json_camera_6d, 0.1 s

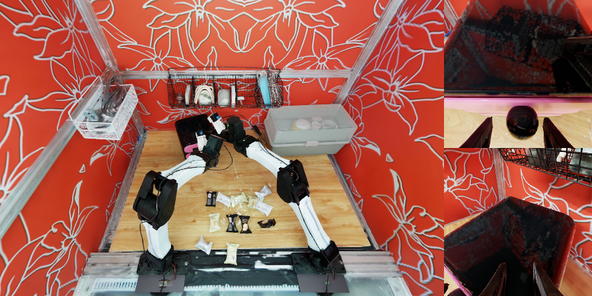R -65 -85 946, -77 -25 59, 59 -62 51, 32. L -99 9 936, -29 -21 93, 94 -27 23, 52. Camera 874, -1 -64 -77
{"right": {"position": [-0.065, -0.085, 0.946], "rotation": [-0.241, -0.743, -0.625, 0.594, -0.622, 0.511], "gripper": 0.032}, "left": {"position": [-0.099, 0.009, 0.936], "rotation": [-0.201, -0.939, -0.279, 0.935, -0.269, 0.230], "gripper": 0.052}}

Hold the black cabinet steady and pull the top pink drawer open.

{"right": {"position": [-0.064, -0.082, 0.949], "rotation": [-0.241, -0.743, -0.624, 0.601, -0.619, 0.506], "gripper": 0.030}, "left": {"position": [-0.096, 0.001, 0.936], "rotation": [-0.212, -0.934, -0.287, 0.936, -0.278, 0.214], "gripper": 0.052}}
